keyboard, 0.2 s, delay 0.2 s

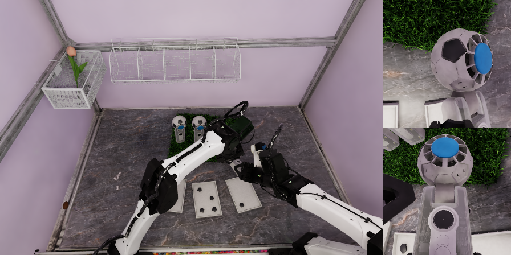R 190 760 418, -45 66 60, 86 50 10, 47. L 144 741 467, 17 94 30, 95 -24 20, 18. Camera 878, -1 77 64, 100 1 0

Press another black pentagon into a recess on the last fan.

R> x45 L> f6 w1 x6
